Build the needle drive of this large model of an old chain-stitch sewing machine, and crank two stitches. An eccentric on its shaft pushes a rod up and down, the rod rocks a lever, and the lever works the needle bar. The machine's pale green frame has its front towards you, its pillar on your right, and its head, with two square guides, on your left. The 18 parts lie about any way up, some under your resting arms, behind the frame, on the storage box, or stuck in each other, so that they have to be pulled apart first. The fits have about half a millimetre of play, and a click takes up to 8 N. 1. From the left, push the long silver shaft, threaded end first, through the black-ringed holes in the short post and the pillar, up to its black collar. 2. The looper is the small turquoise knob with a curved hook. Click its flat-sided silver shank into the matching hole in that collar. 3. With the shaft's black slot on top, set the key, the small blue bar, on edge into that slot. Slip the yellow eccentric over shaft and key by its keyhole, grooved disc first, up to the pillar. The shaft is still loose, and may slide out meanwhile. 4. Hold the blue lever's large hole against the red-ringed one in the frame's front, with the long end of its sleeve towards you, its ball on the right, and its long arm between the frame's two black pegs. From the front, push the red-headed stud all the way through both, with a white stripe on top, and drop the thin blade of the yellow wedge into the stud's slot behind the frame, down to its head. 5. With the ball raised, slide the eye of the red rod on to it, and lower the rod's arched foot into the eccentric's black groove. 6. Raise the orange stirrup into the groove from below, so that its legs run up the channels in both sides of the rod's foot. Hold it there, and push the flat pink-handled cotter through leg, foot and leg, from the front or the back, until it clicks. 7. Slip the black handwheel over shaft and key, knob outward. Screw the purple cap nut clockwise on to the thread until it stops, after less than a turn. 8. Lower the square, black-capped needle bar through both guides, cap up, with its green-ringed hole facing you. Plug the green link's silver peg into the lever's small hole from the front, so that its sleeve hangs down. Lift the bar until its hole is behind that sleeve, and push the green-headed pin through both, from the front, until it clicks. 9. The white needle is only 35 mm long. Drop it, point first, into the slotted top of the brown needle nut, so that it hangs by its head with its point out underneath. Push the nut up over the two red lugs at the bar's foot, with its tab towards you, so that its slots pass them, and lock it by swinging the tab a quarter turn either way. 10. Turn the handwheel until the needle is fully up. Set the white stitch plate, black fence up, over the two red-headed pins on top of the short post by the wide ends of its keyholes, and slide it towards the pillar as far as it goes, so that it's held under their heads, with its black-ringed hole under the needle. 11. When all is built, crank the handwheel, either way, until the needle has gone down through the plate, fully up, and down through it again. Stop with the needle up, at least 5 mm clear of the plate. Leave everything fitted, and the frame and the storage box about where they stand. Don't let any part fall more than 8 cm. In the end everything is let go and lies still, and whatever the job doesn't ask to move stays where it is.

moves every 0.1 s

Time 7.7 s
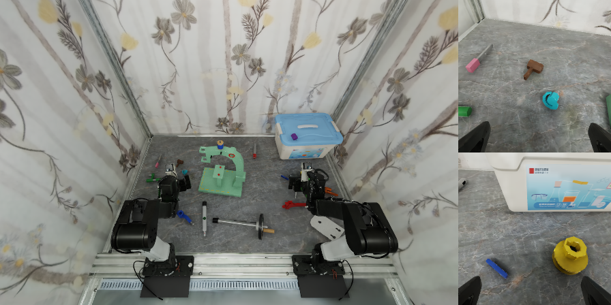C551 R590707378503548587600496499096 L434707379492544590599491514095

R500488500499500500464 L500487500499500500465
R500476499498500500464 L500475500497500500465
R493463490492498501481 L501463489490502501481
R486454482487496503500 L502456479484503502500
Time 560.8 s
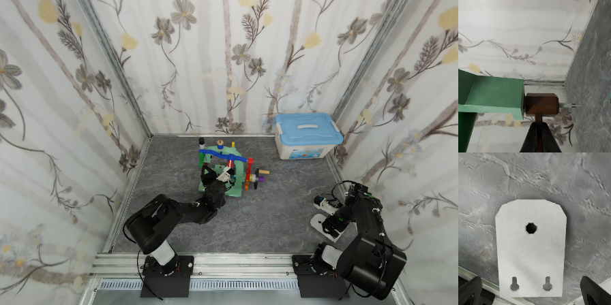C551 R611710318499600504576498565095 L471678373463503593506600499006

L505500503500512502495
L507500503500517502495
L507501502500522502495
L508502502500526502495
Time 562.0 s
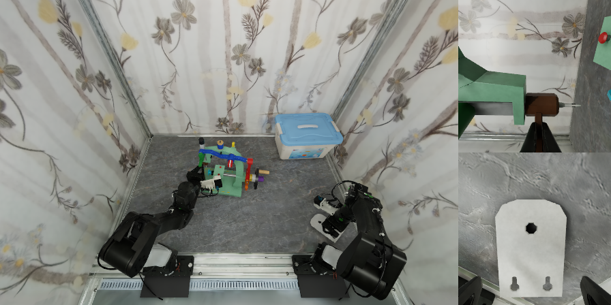C551 R611710318499600504576498565095 L468678375521503598503600496006

L510502497500530501495
L509501497500529501495
L509502497500529501495
L509502497500529502495
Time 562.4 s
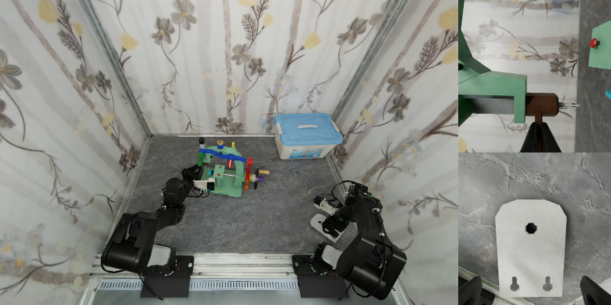C551 R611710318499600504576498565095 L467677375544503590502600495006

L508503497501529502495
L508503497501529502495
L507503497501528502495
L506504497500528502495
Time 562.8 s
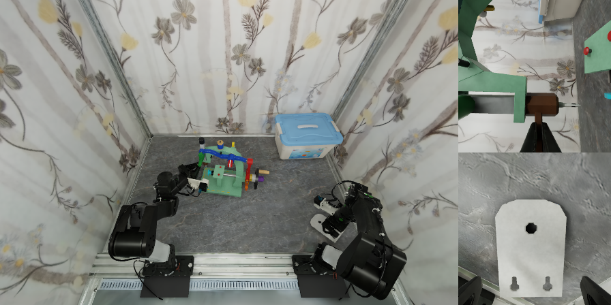C551 R611710318499600504576498565095 L467677377564503577501600495006

L505504497500528501495
L505504497500528501495
L504505497500527501495
L504505496499527501495
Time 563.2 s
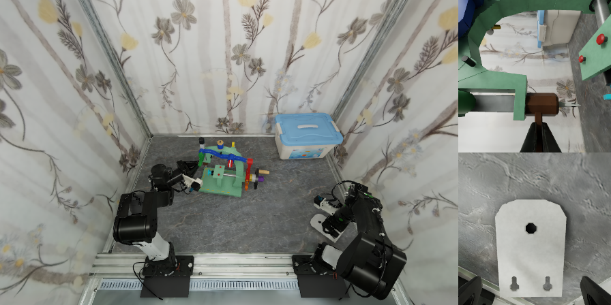C551 R611710318499600504576498565095 L467677378580503560500600496006

L503505498499524501495
L502505499499522501495
L502505499498518500495
L502504499498515500495
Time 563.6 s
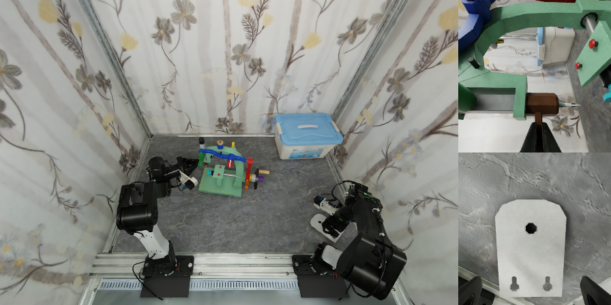C551 R611710318499600504576498565095 L467677379590502543499600497006

L501504500498514500495
L501504501498512500495
L500503502498510500495
L500503501498506500495
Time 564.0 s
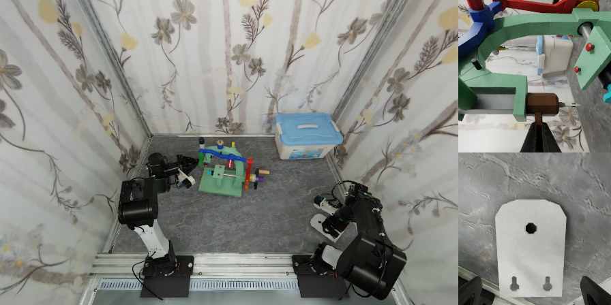C551 R611710318499600504576498565095 L467677379594502534498600497006

L500503501498504500495
L500503501
L500503501
L500503501
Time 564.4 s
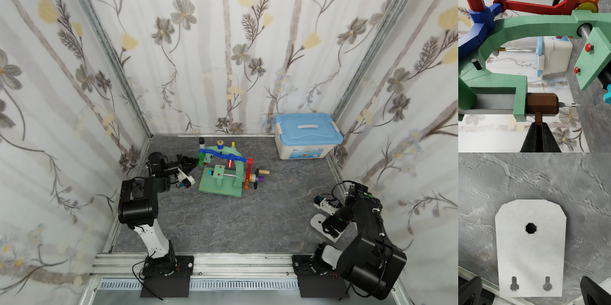C551 R611710318499600504576498565095 L467677380594503533498600497006

L500503501
L500503500
L500503500
L500503500
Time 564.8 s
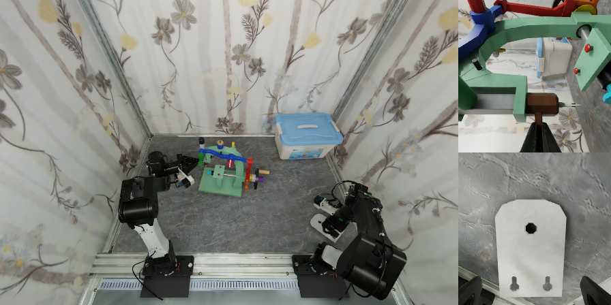C551 R611710318499600504576498565095 L467677380595503531498600497006

L500503500
L500503500
L500503500
L500503500
L500503500499499500517
L500503500499499500517
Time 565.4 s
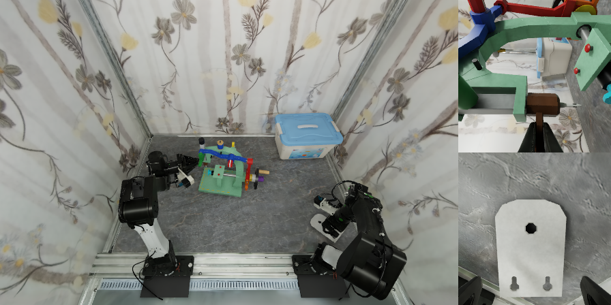C551 R611710318499600504576498565095 L467677380595503531498600497015

L500503500498499500514
L500504499
L500504499
L500503499
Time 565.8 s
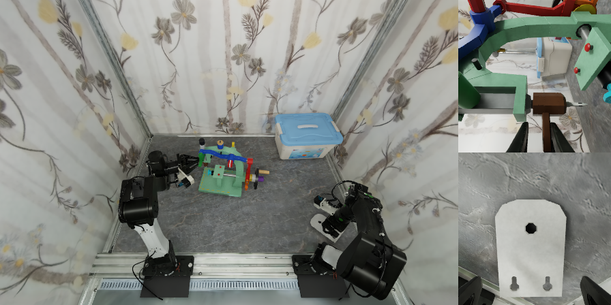C551 R611710318499600504576498565095 L467677380595503531498600497022

L500503499
L500502499
L500502499
L500501498
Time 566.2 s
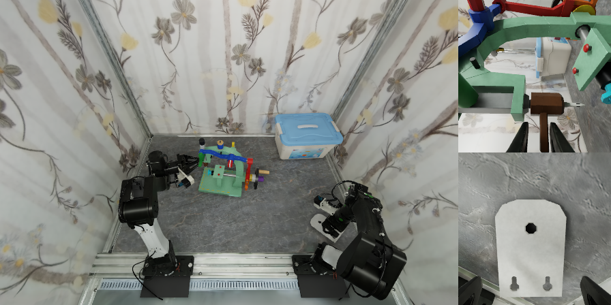C551 R611710318499600504576498565095 L467678380595503531498600496022

hold
hold
hold
hold
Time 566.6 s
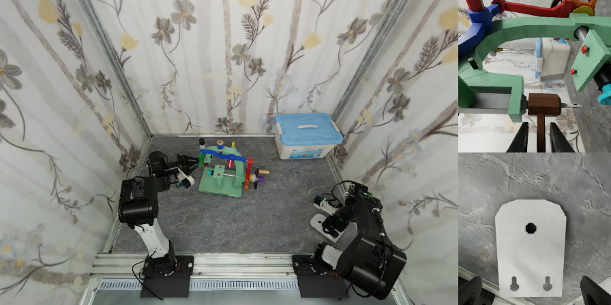C551 R611710318499600504576498565095 L467678379595503531498600495022

hold
hold
hold
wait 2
R499508501
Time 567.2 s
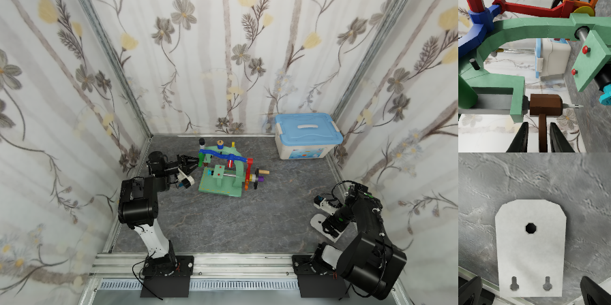C551 R611710318499600504576498565095 L467678379595503531498600495022

R498515502499501500500
R497520501
R496524498497501501500
R496523497496500501500
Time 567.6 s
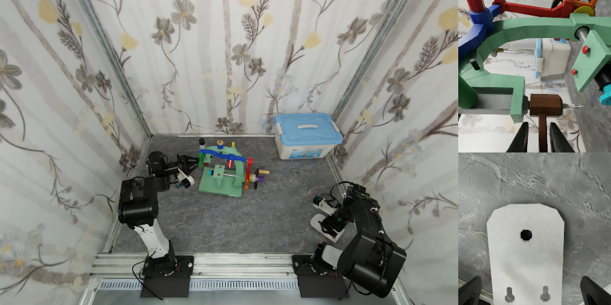C551 R611713319500600505577497564095 L467678379595503531498600495022

R497518498497500501500
R497516497
R496516496
R495517495497499501500
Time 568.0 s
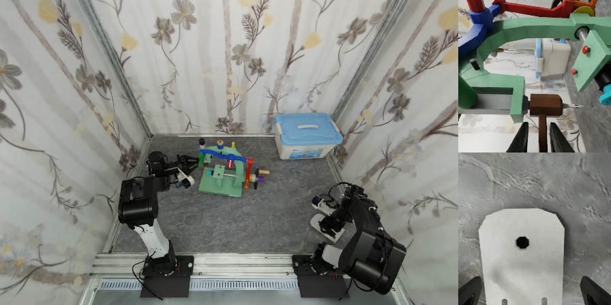C551 R612716320500600506577496564095 L467678379595503531498600495022

R495518494497499501500
R496517495497499501500
R496514495497499501500
R496511495497499501500
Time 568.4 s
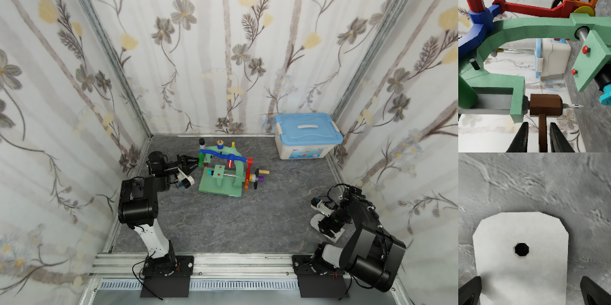C551 R612719320500600506577496564095 L467678379595503531498600495022

R495509494497499501500
R495509493496499501500
R495509493496499501500
R495509493496500501500
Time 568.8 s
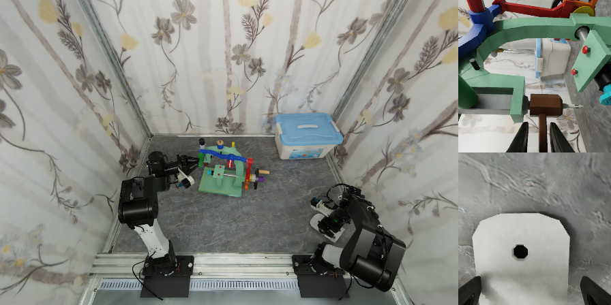C551 R611720320500600505577497564095 L467678379595503531498600495022

R496508494497500501500
R499504496
R501501499
hold
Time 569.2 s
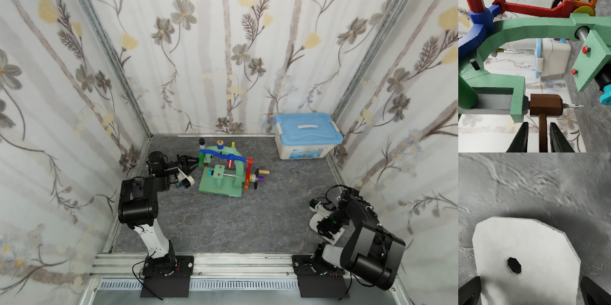C551 R610721318498600503577499564095 L467678379595503531498600496022

hold
R501500500500500499475
R501500500500500499475
R501500500500500499486
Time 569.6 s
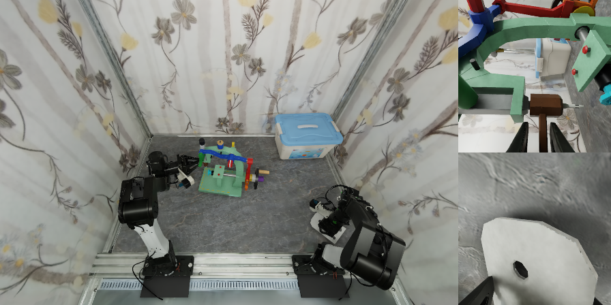C551 R610721318499600503577499564071 L467678379595503531498600496022

hold
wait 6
R499498500
R499497500
R500496500500500500505
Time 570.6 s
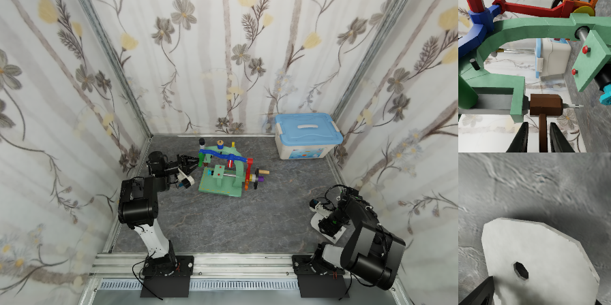C551 R610721318500600502577499564071 L467678379595503531498600496022

R500495500500500500505
R500494500500500500507
R500493500500500501505
R500492500500500501508
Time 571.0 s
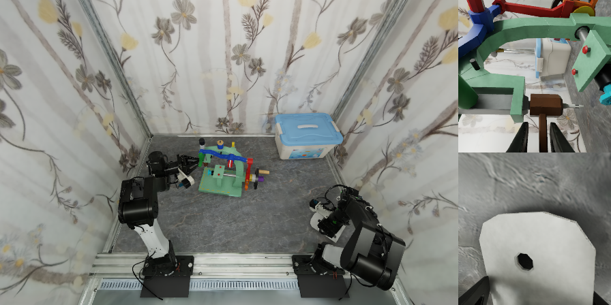C551 R610721318500600502577499564080 L467678379595503531498600496022

R500492500500500501505
R500492501500500500509
R500492501501500500506
R501492502
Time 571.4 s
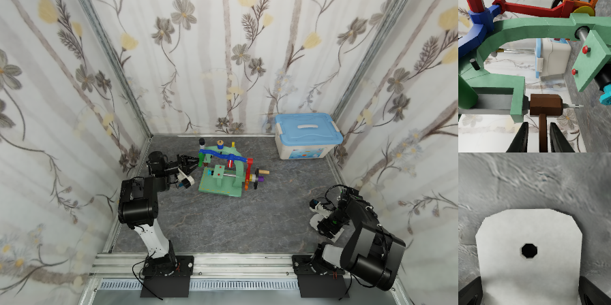C551 R610720318500600502577499564089 L467678379595503531498600496022

R501494502
R500497501
hold
R499500499500500501506
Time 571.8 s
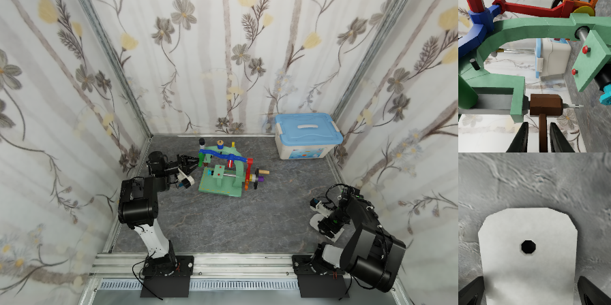C551 R610719318500600502577499564091 L467678379595503531498600496022

R500500500500500501506
hold
hold
hold
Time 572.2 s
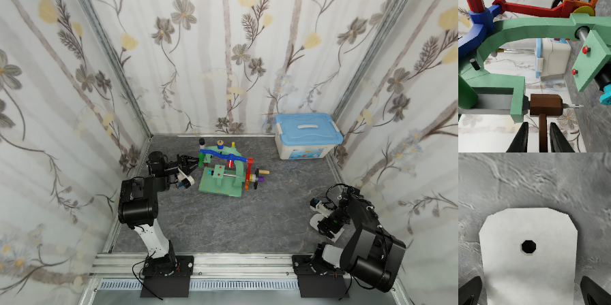C551 R610719318500600503577499564095 L467678379595503531498600496022

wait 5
R499501500
R498502500
R498503500
R498505500500499500500
R499506500
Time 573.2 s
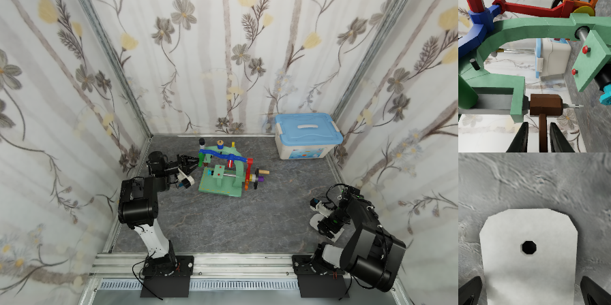C551 R610719319499600503577499564095 L467678379595503531498600496022

R499507500
R498508499499499500500
R498508498
R497508497
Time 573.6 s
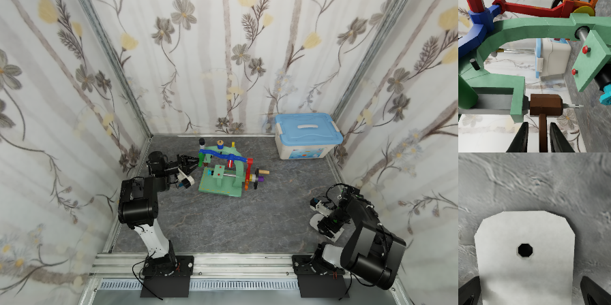C551 R611720319499600503577499564095 L467678379595503531498600496022

R497507497
R497506496
R497506496
R497506496
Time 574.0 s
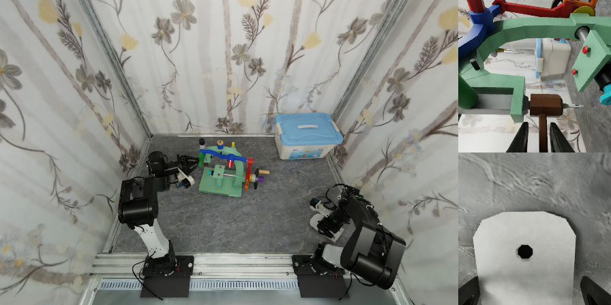C551 R611720319499600503577499564095 L467678379595503531498600496022

R497505497
R499503499
hold
hold
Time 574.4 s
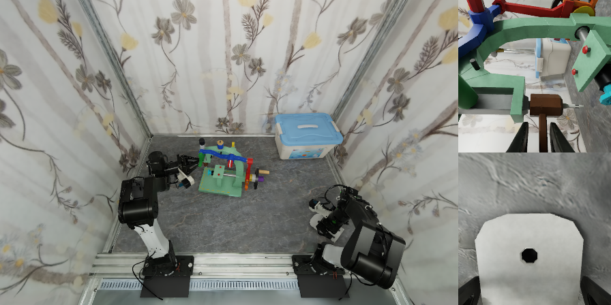C551 R610721319499600502576499565095 L467678379595503531498600496022

hold
hold
hold
R500500499500499500475
R500500499500499500475
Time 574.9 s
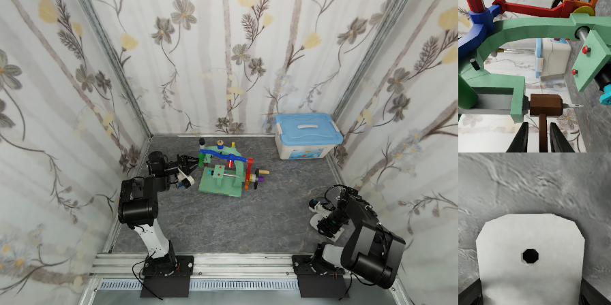C551 R610721319499600502576499565084 L467678379595503531498600496022

R500500499500499500486
R500499499500500500488
R500499499500500500488
R500500499500500500488
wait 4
R500487499 L492500497
R500474500 L483500494
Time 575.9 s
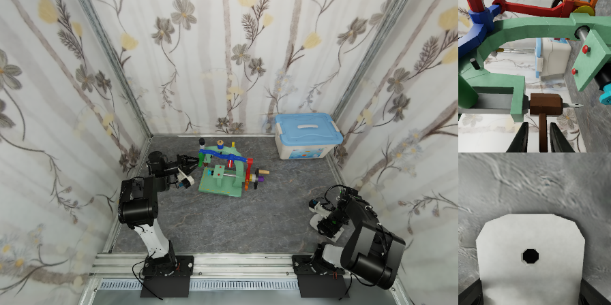C551 R610721318498600502575500566083 L466678379595503532498600496022

R491466503507495497490 L474500491496498499494
R484463509514490495490 L469500486492498497494
R471471510518487494490 L480505478486497495500
R464480509518486495490 L491511472481497493500
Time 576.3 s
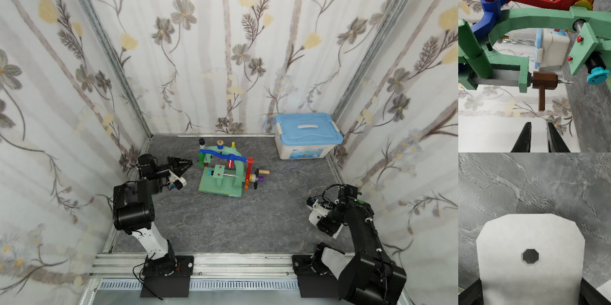C551 R604710321504598518565484574083 L457678376592504538501599489017

R459490509517487496490 L504515469476497492500
R460493510518490496490 L509514471475496492500
R463491513519492496490 L513511475474494493500
R465489518522494496490 L517511478473494493500
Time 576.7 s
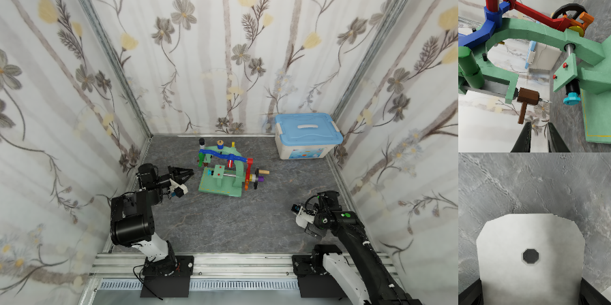C551 R589709320503594534545469583083 L459682366591506542509594467017

R466486522524495496490 L521509481472494493500
R465484524525496496490 L525509483471495493500
R465482526526497497490 L526507485471495494500
R464480527528498498490 L526506487470494495500
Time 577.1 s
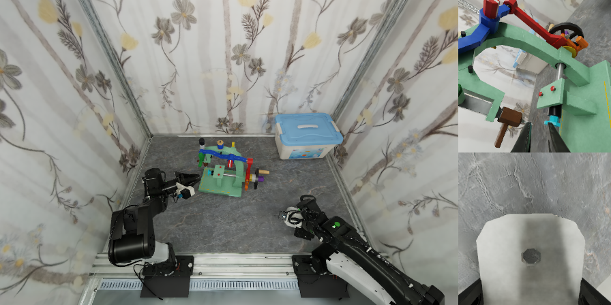C551 R576708323500586551526451583083 L468682359590511542515583446017

R463478528529498500490 L526506487469495497500
R462477528529497500490 L525508486468495497500
R460474529530496501490 L525510485467495498500
R457472529530494502490 L524510485467495499500
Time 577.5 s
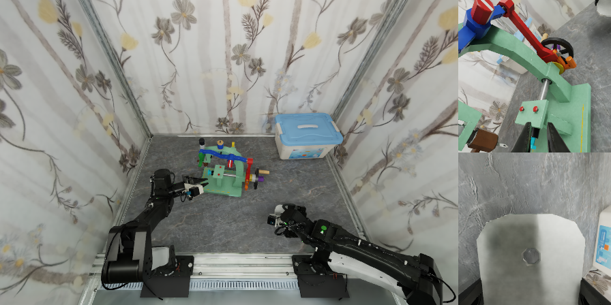C551 R565707326497574567510434574083 L477682354589520540518566427017

R455470528530493503490 L523510483467495500500
R453469527530492504490 L522508483468495501500
R451468525530490503490 L521505482470496501500
R450466524530489504490 L519504480471496502500
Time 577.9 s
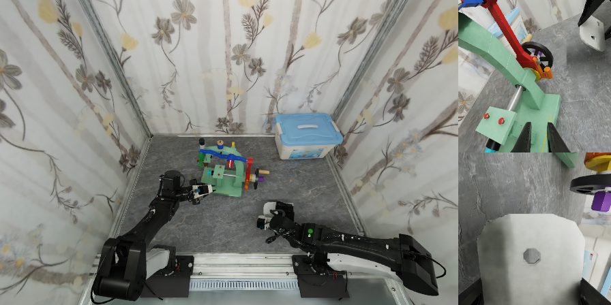C551 R553705331490559580495419559083 L485684346588532534519542411017

R448464523530488504490 L517505478471496502500
R447463522529487505490 L517506477471496503500
R446461521529486505490 L517506477471496503500
R446459519529486506490 L518506479472496503500
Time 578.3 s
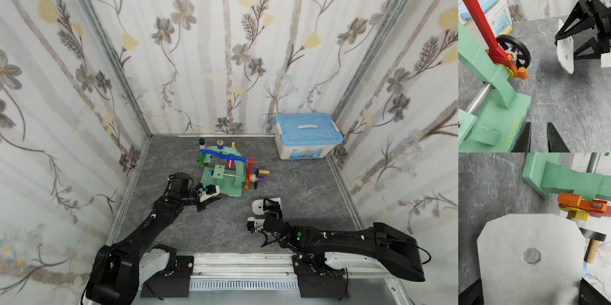C551 R540703335479543588480410539083 L492686338587543524519516403017

R445457518529485506490 L519507489479496502500
R447455516528486507490 L519507498485497502500
R458457512523489510490 L514504505492497501500
R463457509520490511490 L509499508497497500500
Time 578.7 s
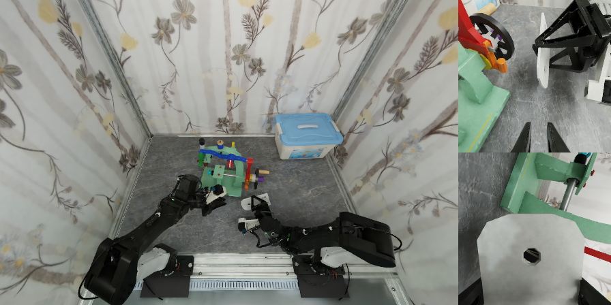C551 R528700339468528590470406518083 L496691334585550518521499402017

R467459508518491512490 L505492509
R469465507516492510490 L505491508503500498500
R472468507514493510490 L505491506503501498500
R475466506512494511490 L505491506503501498500
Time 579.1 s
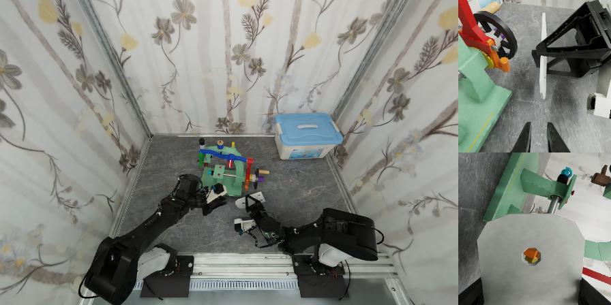C551 R522699340460520589466406505084 L496691335585550519523498403017

R477465507511495512490 L504492505503501498500
R479467507510496512490 L503494503
R480471507509496511490 L502497501
R481473506509496510490
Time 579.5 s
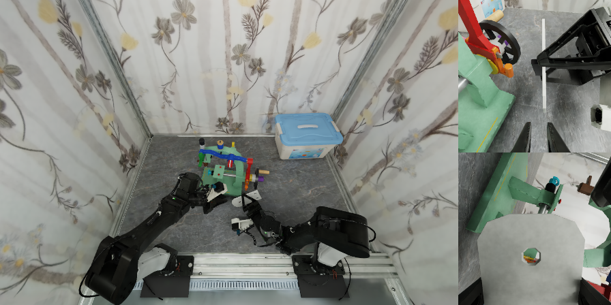C551 R518696340455515588466406498084 L497689337585548520523501403017

R483473506508497510490
R486473505507498511490
R489474505506499511490
R491476505505500511490
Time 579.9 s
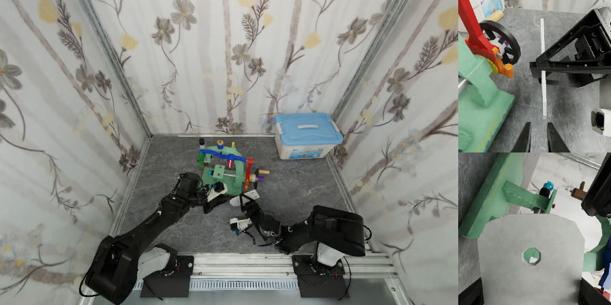C551 R516695341453512587466406495084 L497689337585548520523501403017

R492478505504500511490
R492478505503500511490
R493479505503500511490
R494481504503501510490
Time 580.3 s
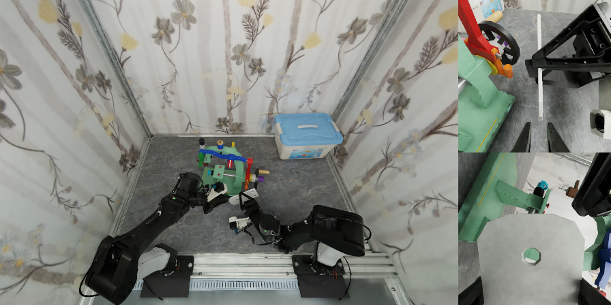C551 R515693341452509587469405493084 L497689337585548520523500403017

R496486502502501508490
R498491501501500506490
R500494500501500504490
R501497500
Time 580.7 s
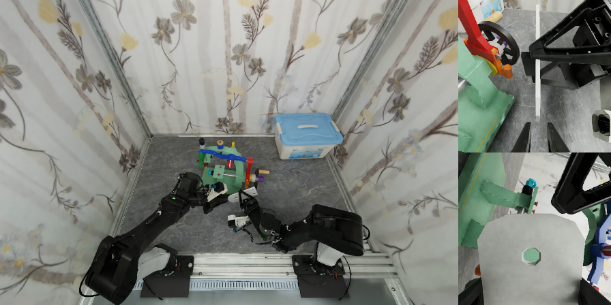C551 R514689342452504588475404491084 L497689337586548520522500403017

hold
R501502500
R501503500
R501503500
R501503500
R501503500
R501503500
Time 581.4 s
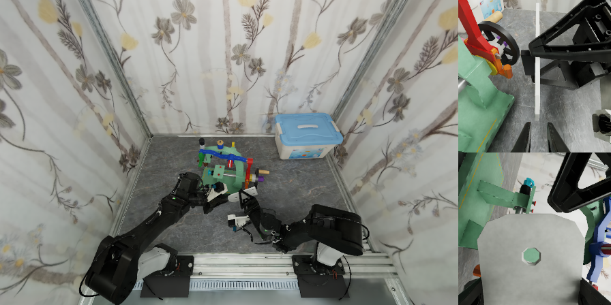C551 R514689342452504588476403491084 L497689337586548520522500403017

hold
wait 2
L503502502502499502508
L507503504503499503508
L509505506503498503500
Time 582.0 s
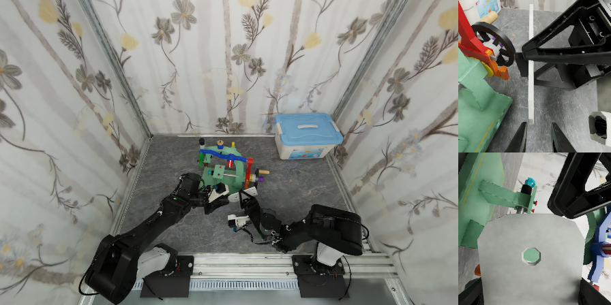C551 R514690342452504588476403491084 L499689336585549518520501402024

L508506509503497502500
L506505510503496501500
L506504510503496500500
L506505509502496500500
